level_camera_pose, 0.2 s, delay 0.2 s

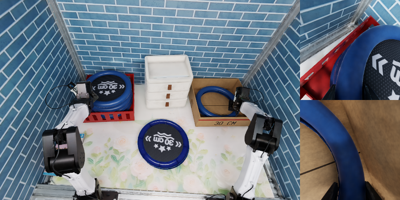R 592 835 607, 44 76 48, 89 -32 -32, 35. L -335 711 567, -31 65 70, 68 -36 64, 36. Camera 885, 2 79 62, 100 -3 0
R648709402544576548589468468035 L416678392469565570568464564036

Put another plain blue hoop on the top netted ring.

R648708402545576548589468467024 L416678392469565570568464564000
